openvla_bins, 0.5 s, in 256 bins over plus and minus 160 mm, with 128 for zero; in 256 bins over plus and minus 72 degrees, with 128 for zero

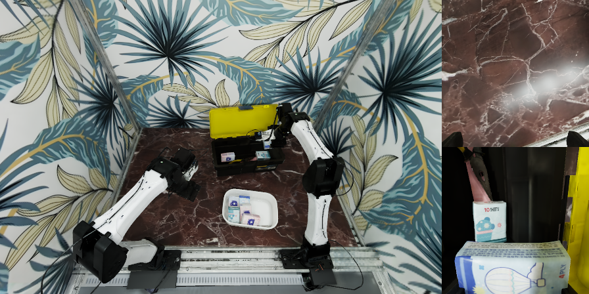R 256 -31 945, -18 33 93, -9 -94 32, 62. L -147 183 756, 7 48 87, 91 33 -25, 88. Camera 880, 2 -63 -78

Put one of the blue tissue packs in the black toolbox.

119 164 163 111 131 126 146 128 128 128 128 128 128 250
